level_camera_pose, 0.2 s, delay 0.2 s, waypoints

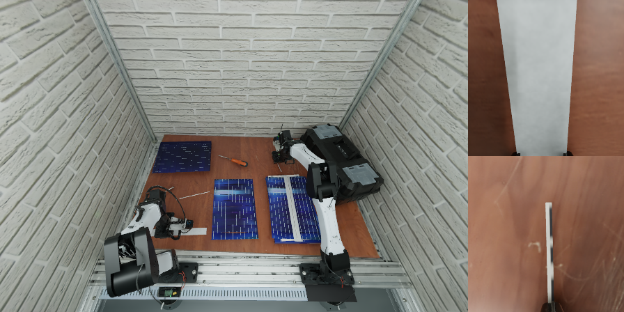R 257 864 692, -9 92 39, 98 1 22, 3. L -284 865 279, 0 100 0, 3 0 -100, 29. Camera 878, 0 77 64, 100 0 0
R564716423491592539598501522003 L429716320500600500503500400029

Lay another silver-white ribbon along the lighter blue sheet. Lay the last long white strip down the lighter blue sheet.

R564703420491593537598501521000 L429705320500600499504499400025
